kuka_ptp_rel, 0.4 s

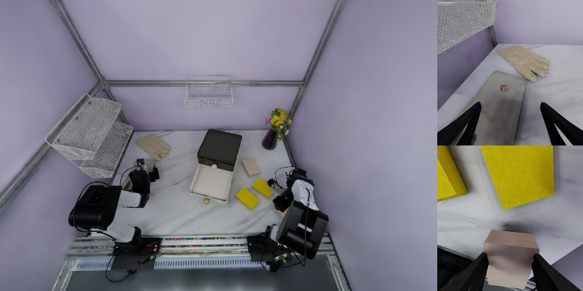R joints -30 76 43 -57 -2 -63, 171 -393 51, 1 3 -100, 56 -83 -2, 61. L joints -2 92 18 51 -20 -1, 372 344 75, 88 31 -37, 28 -95 -11, 95. Camera -122 -59 891, 63 -2 -77, -2 -100 1

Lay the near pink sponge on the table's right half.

R: PTP_REL {A1 -2.42, A2 3.35, A3 -3.13, A4 3.70, A5 -0.39, A6 0.94}
R: GRIP(20.9)
